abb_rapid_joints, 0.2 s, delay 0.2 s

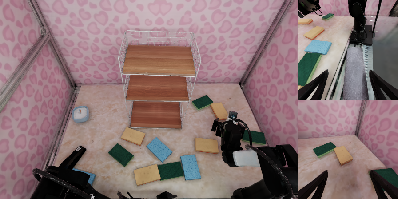R joints 4 89 19 50 25 3, 376 -346 105, 89 -35 -31, -33 -94 10, 94. L joints -103 83 23 26 -24 -13, -10 -53 76, 24 -82 -52, -96 -26 -2, 94. Camera -111 55 885, 64 0 -77, 0 -100 -1
T_ROB_R: MoveAbsJ [4.2,88.5,19.2,50.2,25.4,2.5], vmax, fine, tool0;
T_ROB_R: g_MoveTo 93.8;
T_ROB_L: MoveAbsJ [-102.6,83.2,22.7,26.3,-24.3,-12.9], vmax, fine, tool0;
T_ROB_L: g_MoveTo 94.4;

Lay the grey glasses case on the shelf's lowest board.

T_ROB_L: MoveAbsJ [-104.2,86.0,24.7,28.9,-24.2,-13.1], vmax, fine, tool0;
